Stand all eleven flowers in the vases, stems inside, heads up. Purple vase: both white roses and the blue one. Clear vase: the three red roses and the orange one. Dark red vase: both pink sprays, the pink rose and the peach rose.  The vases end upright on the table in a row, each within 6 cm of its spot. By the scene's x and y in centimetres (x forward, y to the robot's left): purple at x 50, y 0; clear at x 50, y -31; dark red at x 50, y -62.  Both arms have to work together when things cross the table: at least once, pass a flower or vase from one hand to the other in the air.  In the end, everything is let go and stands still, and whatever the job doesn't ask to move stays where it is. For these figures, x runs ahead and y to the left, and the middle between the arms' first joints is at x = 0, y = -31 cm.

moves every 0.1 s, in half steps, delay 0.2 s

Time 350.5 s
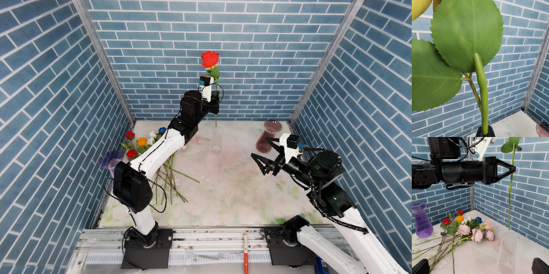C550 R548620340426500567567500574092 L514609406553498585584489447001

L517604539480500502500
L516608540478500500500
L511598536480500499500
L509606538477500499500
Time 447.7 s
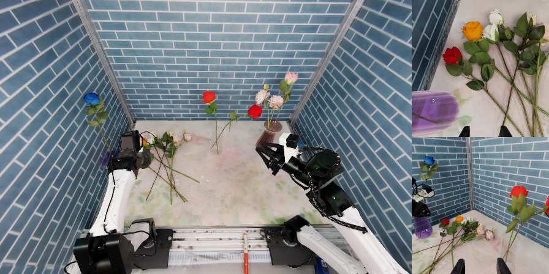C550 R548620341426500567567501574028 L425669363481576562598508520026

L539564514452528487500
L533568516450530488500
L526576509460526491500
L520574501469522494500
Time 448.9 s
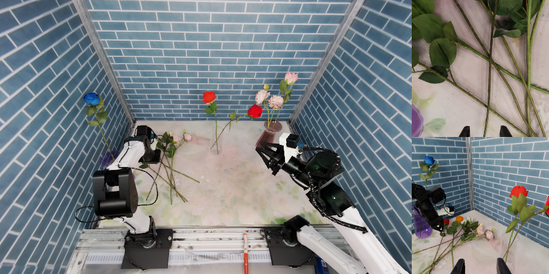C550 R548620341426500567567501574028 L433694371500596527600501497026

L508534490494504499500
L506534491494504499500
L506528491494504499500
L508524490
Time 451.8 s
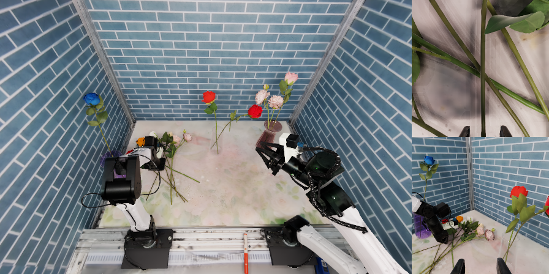C550 R548620341426500567567501574028 L435716373502597525600500492026

L498510508
L497506507
L499502506
L497500507
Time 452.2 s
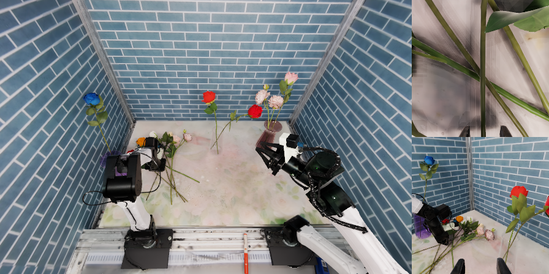C550 R548620341426500567567501574028 L435718374502597525600500492026

L499500506
L498500504
hold
hold
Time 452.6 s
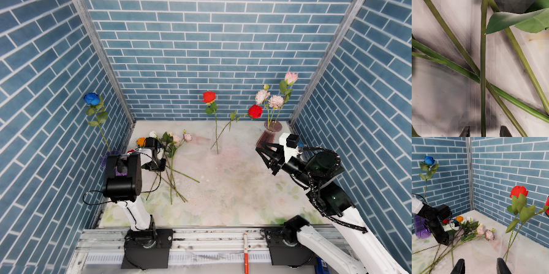C550 R548620341426500567567501574028 L435719374502597525600500492026

hold
hold
hold
R494498502496500505500 L498500501498498501474
R487496502492502513500 L498500501498498501474
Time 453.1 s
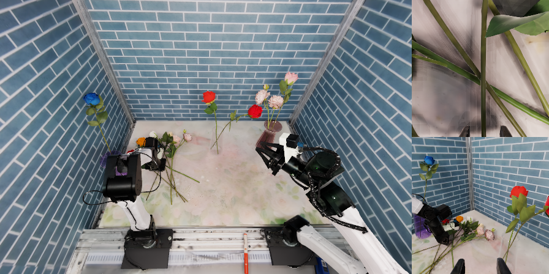C550 R548620341426500567567501574028 L435719374502597526600500492026

R473492504484504526500 L498478501498498501491
R468490510478508535500 L500456500
R471488518476512539500 L500426500
R480484524477516538500 L502402499
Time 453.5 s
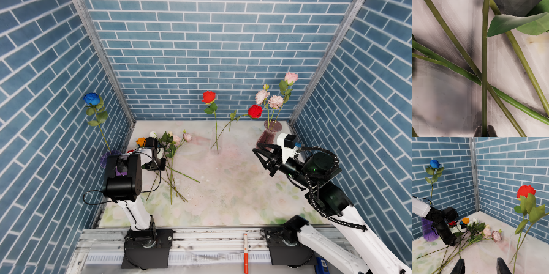C550 R543620340424499565565509576028 L435718374502597525600500493004

R486480522479518536500 L503382501504502499497
R486476519480516538500 L510380490507506500497
R487478516480516538500 L520388479506508498497
R486480519479516536500 L527396469507512495497
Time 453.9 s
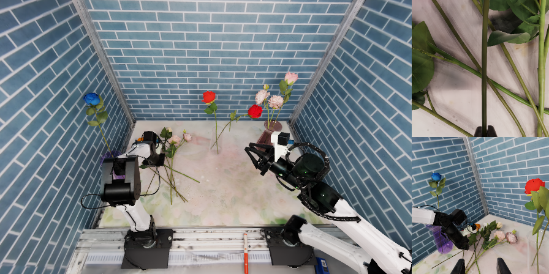C550 R537620340426496567563528572028 L435707375502597526600500494004

R494484516485514527500 L522422475505510497497
R496482515487514526500 L532426473510514493497
R495480513486512529500 L543428468514520493497
R485478510484510533500 L557416463519524489497
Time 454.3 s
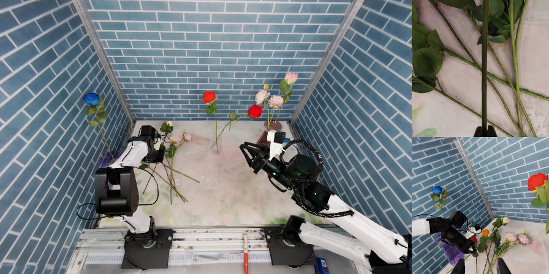C550 R533619342429493570561543566028 L438694373504596529600499491004

R491482511489510527500 L544434469516520491498
R492480510488510528500 L547444465513522491497
R492476510487510531500 L553450464513524491497
R485478510484510533500 L564440458516528489497
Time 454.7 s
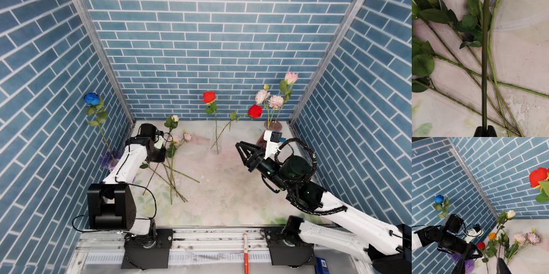C550 R529619343432491573558555561028 L445684369510592537598497483004

R493476507489510527500 L550446467515522490497
R500472507493510525500 L548444471515520490497
R503470508493508522500 L554444472515522490497
R502466506494508523500 L566432469518526487497
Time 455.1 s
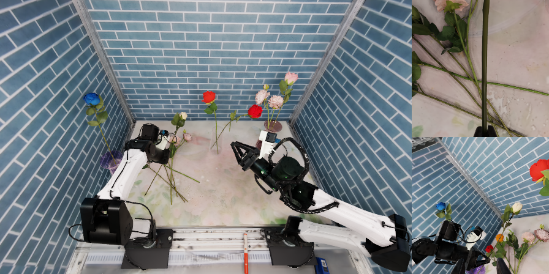C550 R525620344434491575553565555028 L453676365518589542596494472004

R502468503496506519500 L550438477516520489497
R504468502499504516500 L550430480518520487497
R511468502501504512500 L553424485518520487497
R510468500502504510500 L568412482521524485497
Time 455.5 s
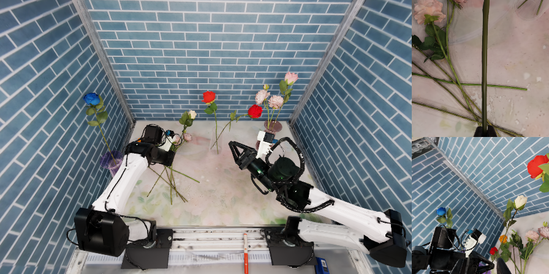C550 R523620345437490577550571550028 L461670361527586544592491462004

R508470502503504508500 L551422486520518486497
R508470502505504507500 L550422485520518486497
R507474500503502505500 L553422482519518485497
R504486499 L567412480522524482497
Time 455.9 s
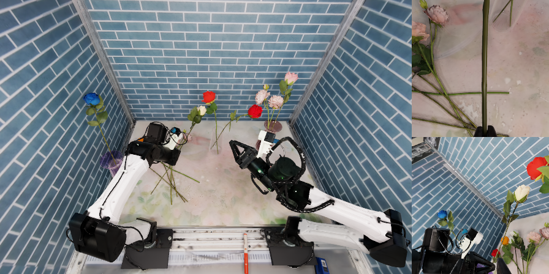C550 R524618345438488577549572550028 L469663360534582546587490453004

L550422485520518484497
L549420483520518484497
L556418483522520482497
L570406481525524480497
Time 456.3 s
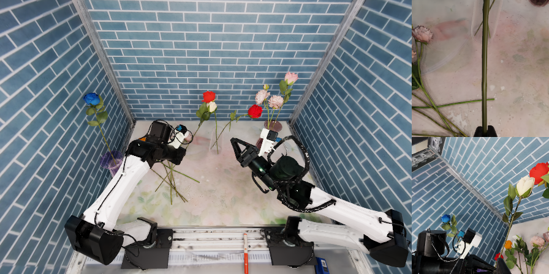C550 R524616345439486578547572550028 L478656357543577547582489444004

L551418486522518482497
L552416491522520480497
L556412490524522478497
L571402487527526476497
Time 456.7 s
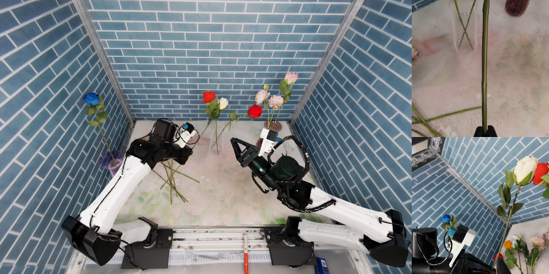C550 R525616345439486578547572550028 L486649355552572546575487435004

L574402488527528476497
L568412492526524477497
L555422496522520480497
L547428494521518481497
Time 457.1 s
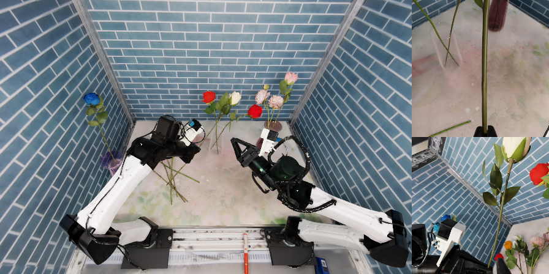C550 R525615345439486578547572550028 L495640352562565544566487426004

L538432495519516482497
L528440498516512484497
L525444497516510484497
L524446496515510487497
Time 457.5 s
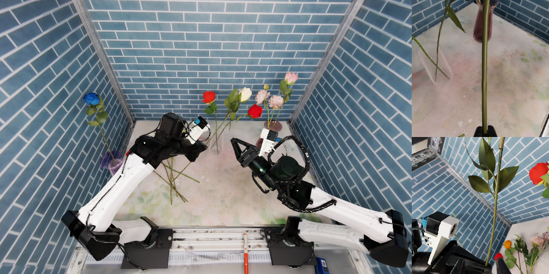C550 R525616345439486578548572550028 L502635351568560542560487421004

L525446495515510487497
L524444496515510487497
L522446497517510486497
L522446497517510486497
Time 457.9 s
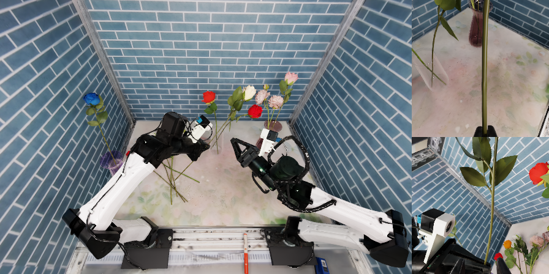C550 R525616345439487578548572550028 L504633351571558541557487419004

L519448496515508487497
L516452499514508488497
L512454499514506488497
L509456499512506489497
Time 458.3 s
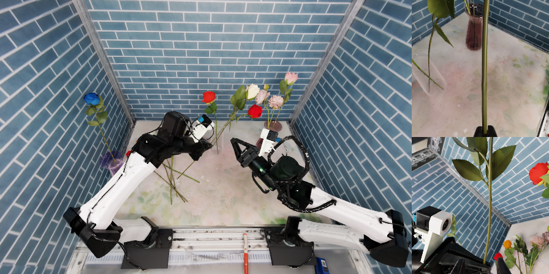C550 R525616345439487578548572550028 L506631350573556540555487417004

L507458500513504491497
L507458500513504491497
L504464499512504492497
L503476498508502494497
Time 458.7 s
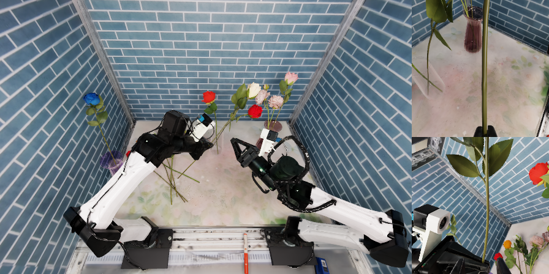C550 R525616345439487578548572550028 L507629351574553540554488417004

L501486497505502497497
L498490497
L498494497
L498494497
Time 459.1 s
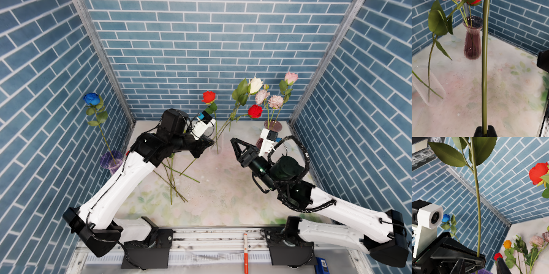C550 R525616345439487578548572550028 L508627351576551541553489416004

L498496497
hold
hold
hold
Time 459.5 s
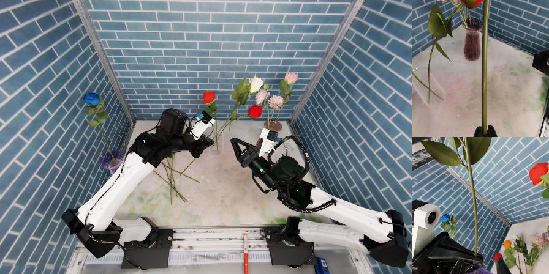C550 R525616345439487578548572550028 L508626350576550541552489415004

hold
R491496511
R480494521
R466488536
R459484543
R467488533
R473482524502496506500
